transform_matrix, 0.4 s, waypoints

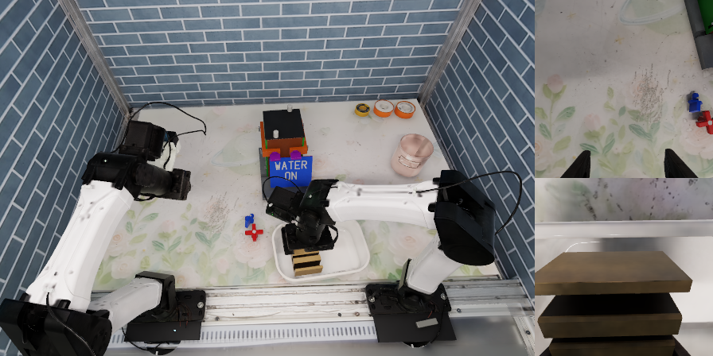R 122 -53 72, 0 3 -100, 10 -99 -3, 70. L 237 263 215, 46 -9 -89, -18 -98 1, 60. Camera -179 35 836, 57 0 -82, -3 -100 -2
right matrix: 0.995 0.102 -0.004 0.122 0.102 -0.994 0.029 -0.053 -0.001 -0.029 -1.000 0.072; gripper: 0.070
left matrix: 0.872 -0.180 0.455 0.237 -0.157 -0.984 -0.090 0.263 0.464 0.007 -0.886 0.215; gripper: 0.060

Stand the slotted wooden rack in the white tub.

right matrix: 0.995 0.103 -0.003 0.123 0.103 -0.994 0.038 -0.052 0.001 -0.038 -0.999 0.043; gripper: 0.029
